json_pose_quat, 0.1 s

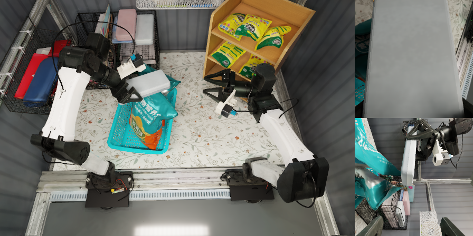R 255 -108 337, 19 98 -3, 7 1 100, 66. L 256 152 321, 13 -56 -81, -91 -40 13, 87. Camera -186 -5 936, 46 1 -89, -2 -100 -2
{"right": {"position": [0.255, -0.108, 0.337], "rotation": [0.045, 0.093, 0.710, 0.696], "gripper": 0.066}, "left": {"position": [0.256, 0.152, 0.321], "rotation": [0.215, 0.810, -0.502, 0.215], "gripper": 0.087}}

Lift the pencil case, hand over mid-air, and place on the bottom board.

{"right": {"position": [0.250, -0.107, 0.346], "rotation": [0.050, 0.075, 0.710, 0.699]}, "left": {"position": [0.261, 0.082, 0.356], "rotation": [0.253, 0.682, -0.633, 0.265], "gripper": 0.070}}
